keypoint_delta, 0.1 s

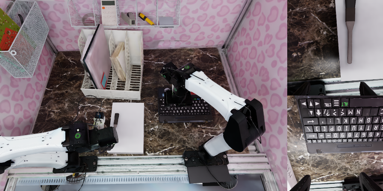R 136 727 360, 3 100 1, 100 -3 0, 69. L -200 757 209, 2 95 31, 100 1 -8, 69. Camera 875, -2 87 50, 100 2 0

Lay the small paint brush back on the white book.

R500500500496500500505500500 L500495500502502501493500501
